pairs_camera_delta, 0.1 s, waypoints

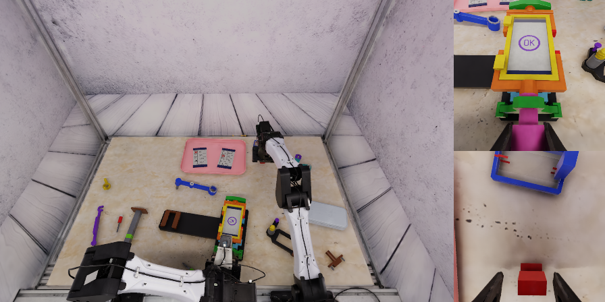R 167 40 1122, 2 35 94, 100 3 -4, 49. L -1 336 765, 13 -19 97, 99 11 -11, 28. Camera 892, 0 -66 -75

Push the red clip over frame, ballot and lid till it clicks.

R: position x=+0 y=-6 z=-4 rotation rx=+1.2 ry=-0.1 rz=+0.5 grip=-1 | L: rotation rx=+0.0 ry=-0.2 rz=+0.2 grip=-5
